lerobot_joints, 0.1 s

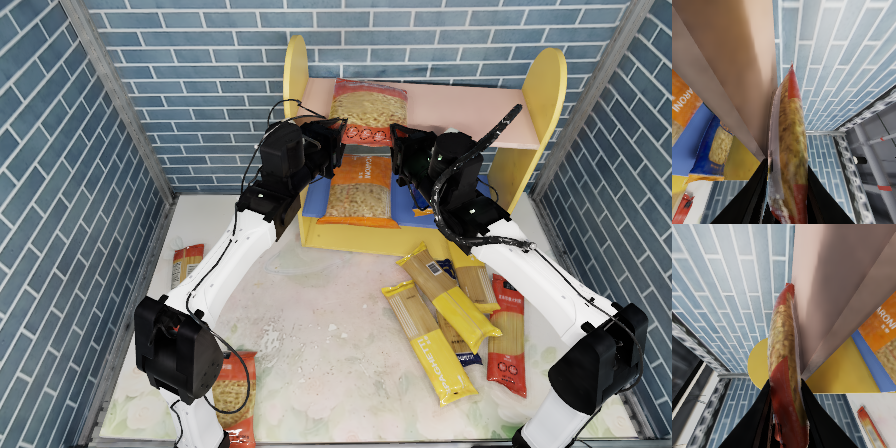R joints 29 99 97 2 8 88, 492 -60 424, 94 35 -1, 0 -3 -100, 24. L joints -24 105 103 3 9 -91, 510 42 426, 83 -55 1, 0 1 100, 32. Camera -114 59 882, 64 0 -77, -1 -100 -1
{"right_j1.pos": 29.2, "right_j2.pos": 99.2, "right_j3.pos": 97.4, "right_j4.pos": 1.8, "right_j5.pos": 8.4, "right_j6.pos": 87.5, "right_grip.pos": 26, "left_j1.pos": -24.2, "left_j2.pos": 104.7, "left_j3.pos": 102.9, "left_j4.pos": 2.8, "left_j5.pos": 9.3, "left_j6.pos": -91.3, "left_grip.pos": 35}

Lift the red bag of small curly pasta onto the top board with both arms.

{"right_j1.pos": 29.5, "right_j2.pos": 99.1, "right_j3.pos": 97.1, "right_j4.pos": 2.0, "right_j5.pos": 7.0, "right_j6.pos": 88.3, "right_grip.pos": 68, "left_j1.pos": -24.3, "left_j2.pos": 104.4, "left_j3.pos": 102.8, "left_j4.pos": 1.7, "left_j5.pos": 10.2, "left_j6.pos": -90.7, "left_grip.pos": 77}
